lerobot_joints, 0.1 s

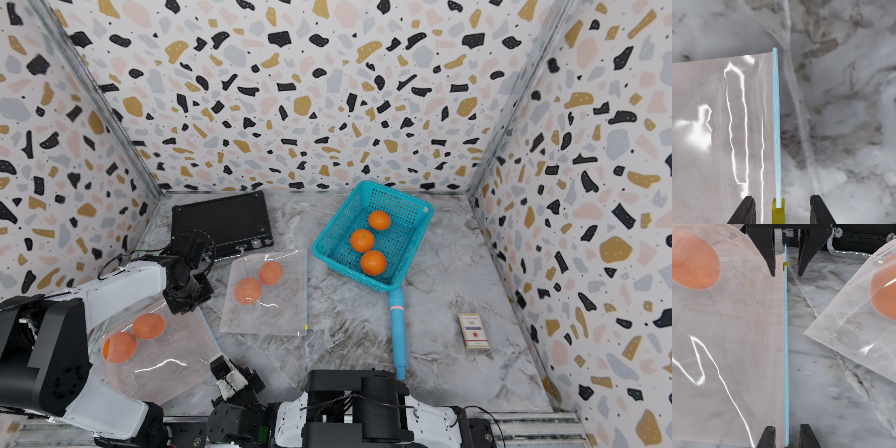R joints 87 129 60 41 48 21, 143 182 28, 76 56 -32, 60 -80 1, 13. L joints -6 95 53 -39 -10 -42, 306 299 32, 19 15 -97, 59 -81 0, 27. Camera -57 -55 792, 64 -2 -77, -1 -100 2
{"right_j1.pos": 87.2, "right_j2.pos": 129.0, "right_j3.pos": 59.6, "right_j4.pos": 41.0, "right_j5.pos": 48.1, "right_j6.pos": 20.8, "right_grip.pos": 13, "left_j1.pos": -6.3, "left_j2.pos": 95.0, "left_j3.pos": 53.0, "left_j4.pos": -38.9, "left_j5.pos": -10.1, "left_j6.pos": -41.8, "left_grip.pos": 28}

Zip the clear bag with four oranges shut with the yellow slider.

{"right_j1.pos": 87.1, "right_j2.pos": 128.9, "right_j3.pos": 59.3, "right_j4.pos": 41.6, "right_j5.pos": 47.7, "right_j6.pos": 20.5, "right_grip.pos": 7, "left_j1.pos": -6.3, "left_j2.pos": 95.1, "left_j3.pos": 53.0, "left_j4.pos": -38.9, "left_j5.pos": -10.1, "left_j6.pos": -41.8, "left_grip.pos": 23}
